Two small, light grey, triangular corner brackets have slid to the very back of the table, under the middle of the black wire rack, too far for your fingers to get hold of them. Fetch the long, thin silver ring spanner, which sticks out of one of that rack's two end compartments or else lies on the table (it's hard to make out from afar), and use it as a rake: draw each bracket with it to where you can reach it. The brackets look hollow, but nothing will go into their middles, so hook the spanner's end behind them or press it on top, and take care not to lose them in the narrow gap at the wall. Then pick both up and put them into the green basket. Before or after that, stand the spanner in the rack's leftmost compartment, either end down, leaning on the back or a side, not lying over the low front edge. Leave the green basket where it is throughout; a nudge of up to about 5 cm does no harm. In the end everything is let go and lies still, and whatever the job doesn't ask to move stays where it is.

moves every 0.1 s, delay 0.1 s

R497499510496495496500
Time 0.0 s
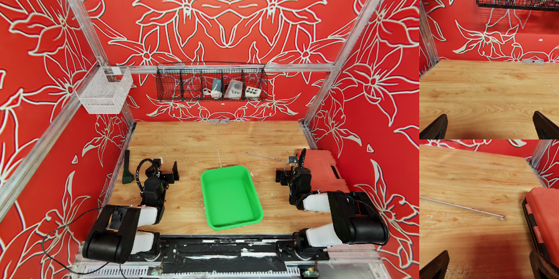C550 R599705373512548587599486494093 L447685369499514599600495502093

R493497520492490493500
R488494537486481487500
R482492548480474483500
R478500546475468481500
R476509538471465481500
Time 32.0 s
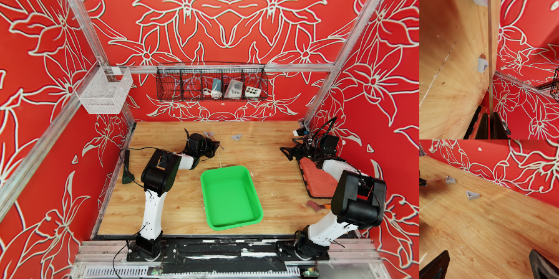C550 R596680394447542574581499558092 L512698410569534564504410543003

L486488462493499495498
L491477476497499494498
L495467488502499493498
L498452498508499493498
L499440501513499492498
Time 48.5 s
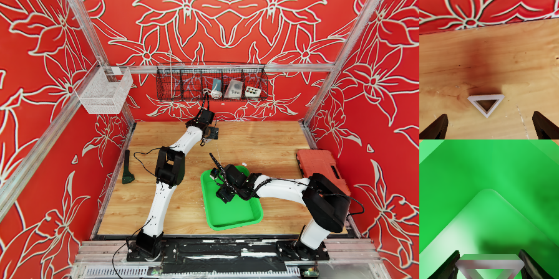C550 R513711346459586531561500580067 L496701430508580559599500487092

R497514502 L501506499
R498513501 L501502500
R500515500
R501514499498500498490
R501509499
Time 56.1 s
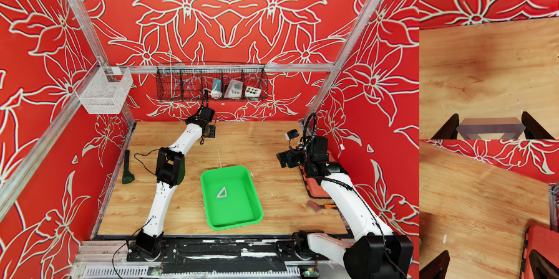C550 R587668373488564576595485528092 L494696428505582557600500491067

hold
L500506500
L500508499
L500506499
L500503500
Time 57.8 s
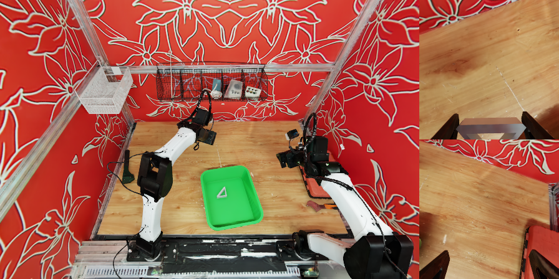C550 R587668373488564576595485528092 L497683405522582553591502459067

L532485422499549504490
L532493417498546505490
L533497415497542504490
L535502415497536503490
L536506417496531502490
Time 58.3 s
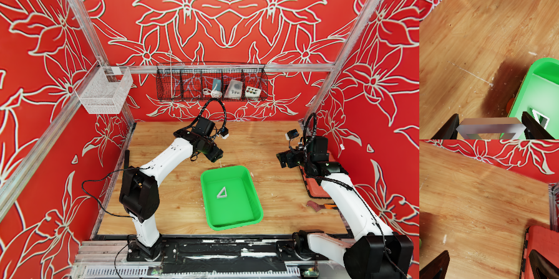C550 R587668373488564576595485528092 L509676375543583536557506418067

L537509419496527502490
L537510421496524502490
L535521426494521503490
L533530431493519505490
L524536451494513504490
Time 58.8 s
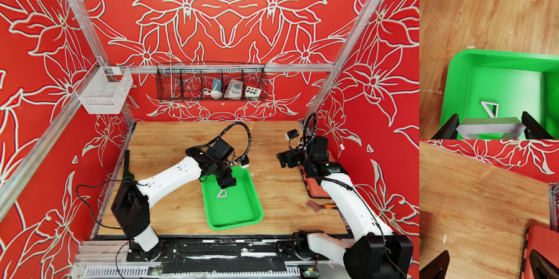C550 R587668373488564576595485528092 L525680343550585517525504403067

L517536468496508502490
L510542486497503501490
L507547496
L507551501
L507553503
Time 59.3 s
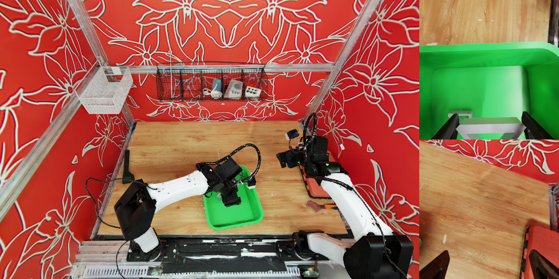C550 R587668373488564576595485528092 L529694331548587509516501401067

L508547503
L508541503
L508535503
L507534502
L505526501
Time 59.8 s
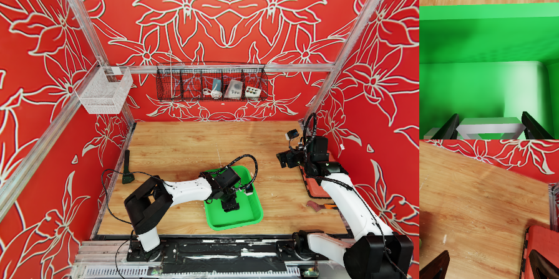C550 R587668373488564576595485528092 L530709331548587509516501401067

L504518500
L503511499
L502509499
L500511497
L499511497497501502490
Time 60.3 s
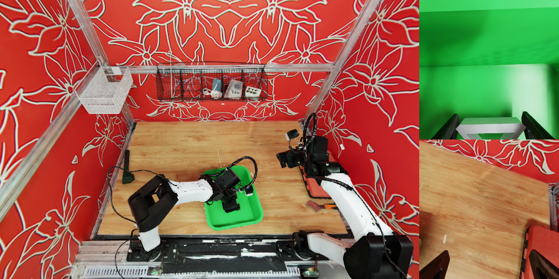C550 R587668373488564576595485528092 L531712332550586510516502401067

L499510497498501502490
L499507497
L500503498
L500501498
L500501498
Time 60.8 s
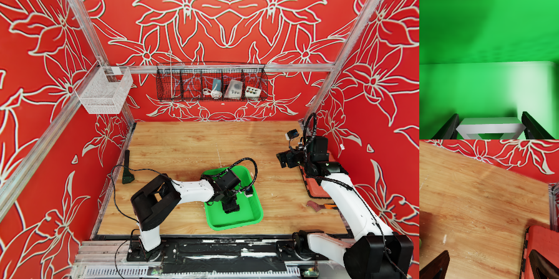C550 R587668373488564576595485528092 L531715332549587509516501401067

L500501498
hold
hold
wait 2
L500500500500500500515
L500500500500500500515
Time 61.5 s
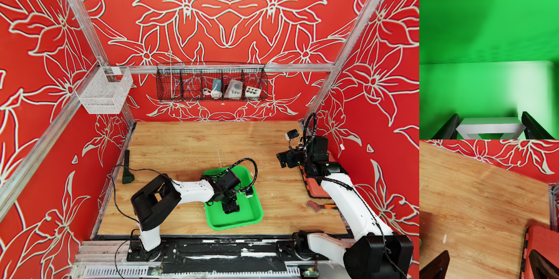C550 R587668373488564576595485528092 L531715331549587508516501401068

L500500500500500500513
hold
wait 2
L500479501501500498500
L502458501502500496500
L501435501502500496500
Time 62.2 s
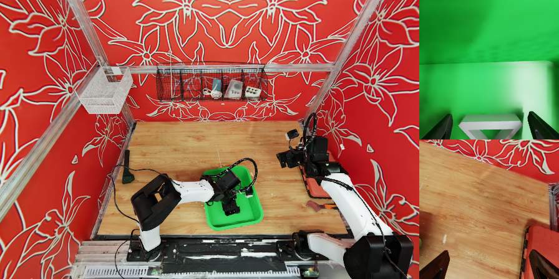C550 R587668373488564576595485528092 L530715331548587508515500401081

L502413502503500495500
L499405502503499495500
L491410498
L474430500502494499500
L461443504503489498500
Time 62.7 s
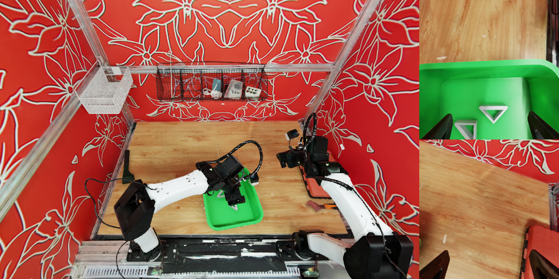C550 R587668373488564576595485528092 L533685333555582512516504401081

L442461513507480494500
L431471526511472490500
L423481533514466487506
L427479539518464483506
L430474543521464480506
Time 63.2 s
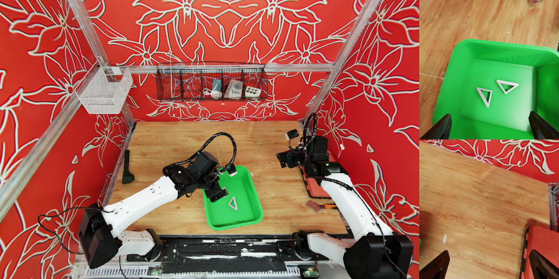C550 R587668373488564576595485528092 L510675337556576533541510409085

L432470544523464479500
L433467544523465479500
L434467543523466480500
L445475538518471484500
L457484533514476488500
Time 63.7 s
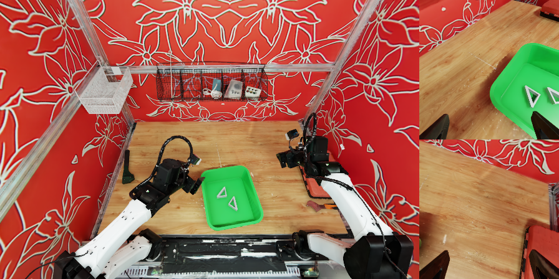C550 R587668373488564576595485528092 L482671351546554571578514439089

L476486522510485492500
L487485514508491494500
L493484509507495496500
L494486507506496497500
L493488506504496498500
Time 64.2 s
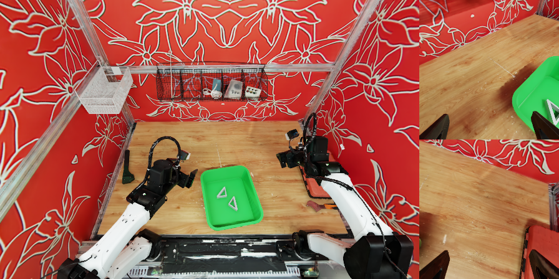C550 R587668373488564576595485528092 L476670357539545580586513451089

L494490505504496498500
L495491504503497498500
L497492502503498499500
L497494501
L498496500
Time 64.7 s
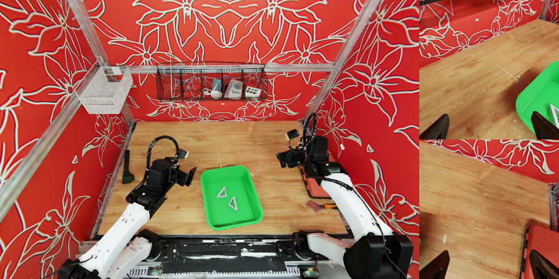C550 R587668373488564576595485528092 L475669358538543582588513453089

L499497500
hold
hold
hold
hold
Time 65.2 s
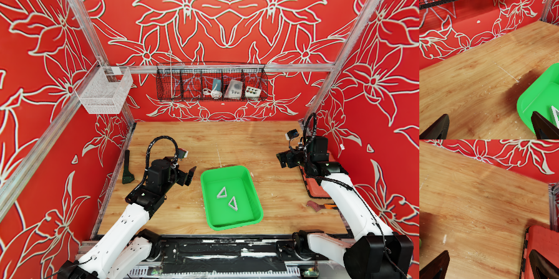C550 R587668373488564576595485528092 L474668358537542583588513454089

hold
hold
hold
hold
hold
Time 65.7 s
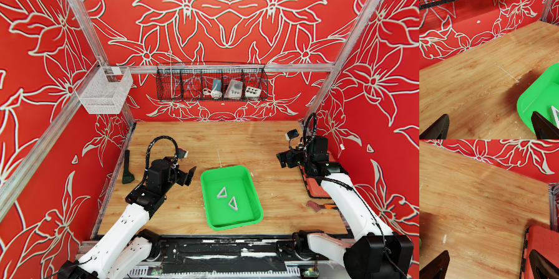C550 R587668373488564576595485528092 L474668358537542583588513454089

hold
hold
hold
hold
hold
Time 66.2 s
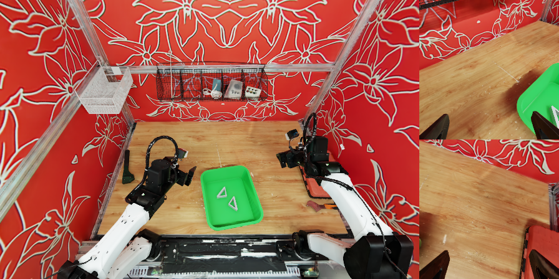C550 R587668373488564576595485528092 L474668358537542583588513454089

done
